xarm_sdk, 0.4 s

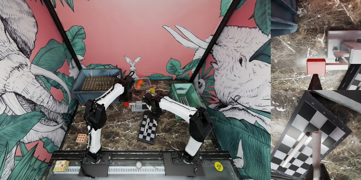R 246 -93 107, 0 -2 -100, 34 -94 2, 11. L 377 117 141, 16 0 -99, 1 -100 0, 0. Camera -120 43 879, 64 0 -77, 0 -100 0
right.set_servo_cartesian([245.7, -93.1, 107.2, 178.7, 0.2, 19.7])
right.set_gripper_position(96)
left.set_servo_cartesian([377.1, 116.7, 140.9, -180.0, -9.5, 0.6])
left.set_gripper_position(0)

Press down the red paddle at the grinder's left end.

right.set_servo_cartesian([204.2, -89.9, 89.2, 179.2, -7.0, -13.7])
right.set_gripper_position(0)
left.set_servo_cartesian([375.8, 114.5, 130.6, -179.4, -7.4, 1.0])
